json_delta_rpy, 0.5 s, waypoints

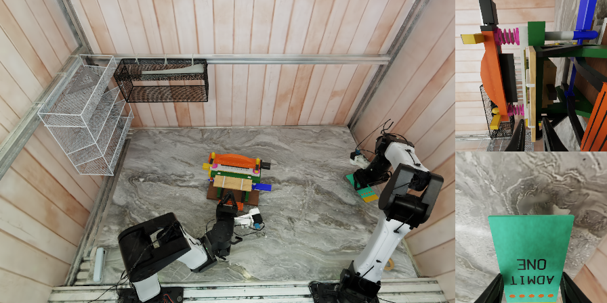R 371 -485 50, 0 -1 -100, 26 -96 1, 59. L 288 50 139, 98 -18 -3, -3 0 -100, 19. Camera -123 71 887, 63 -2 -78, -2 -100 0

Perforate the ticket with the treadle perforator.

{"right": {"position": {"x": -25.8, "y": 107.2, "z": 164.3}, "rotation": {"roll": 4.4, "pitch": -17.7, "yaw": 11.9}, "grip": 0.22}, "left": {"position": {"x": -6.7, "y": 6.1, "z": 8.6}, "rotation": {"roll": -19.7, "pitch": 6.6, "yaw": -6.0}, "grip": 0.25}}
